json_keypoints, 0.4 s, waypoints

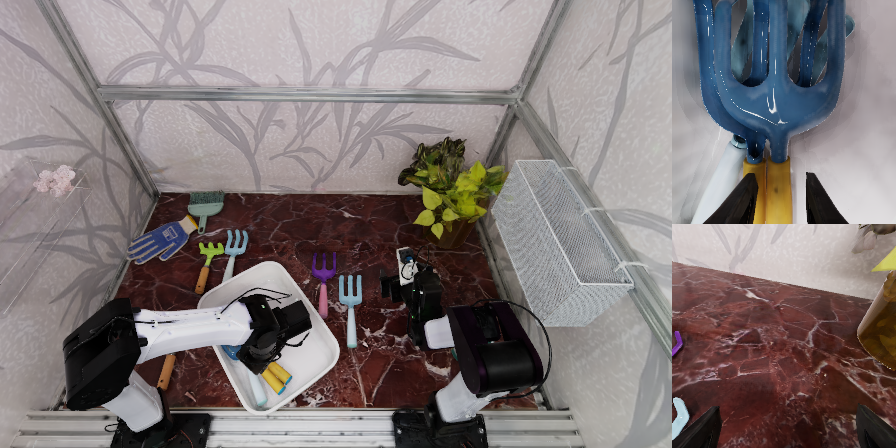R 377 -252 82, 92 16 -36, 21 -97 11, 94. L 155 101 44, 12 16 -98, 80 -61 0, 35. Camera -135 -66 884, 64 -1 -77, 0 -100 1
{"right": {"points": [266.7, -270.7, 124.7, 365.5, -196.7, 75.8, 388.9, -307.4, 88.0]}, "left": {"points": [140.2, 82.4, 161.6, 176.9, 84.4, 44.0, 132.9, 118.0, 43.9]}}

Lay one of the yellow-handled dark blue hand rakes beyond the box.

{"right": {"points": [266.7, -270.6, 124.8, 365.6, -196.6, 75.9, 389.0, -307.3, 88.1]}, "left": {"points": [146.6, 75.0, 160.9, 185.4, 75.0, 43.9, 140.5, 108.7, 42.5]}}
